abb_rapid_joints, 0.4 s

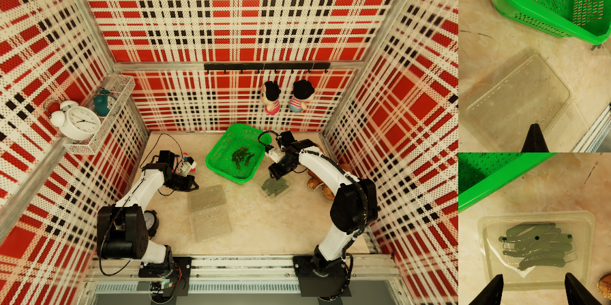R joints 18 102 86 -62 -3 -15, 360 -175 133, 19 13 -97, 55 -84 0, 64. L joints -2 86 59 -50 35 10, 293 200 126, 17 -59 -79, -33 -79 52, 0. Camera -112 50 871, 63 0 -78, 0 -100 -1
T_ROB_R: MoveAbsJ [18.3,101.9,86.1,-61.6,-2.7,-14.9], vmax, fine, tool0;
T_ROB_R: g_MoveTo 64.4;
T_ROB_L: MoveAbsJ [-1.6,85.9,59.5,-49.7,35.4,9.6], vmax, fine, tool0;
T_ROB_L: g_MoveTo 0.0;

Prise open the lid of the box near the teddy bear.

T_ROB_R: MoveAbsJ [19.8,112.1,96.5,-61.4,-2.4,-14.4], vmax, fine, tool0;
T_ROB_R: g_MoveTo 64.2;
T_ROB_L: MoveAbsJ [-1.6,86.0,59.6,-49.7,35.4,9.6], vmax, fine, tool0;
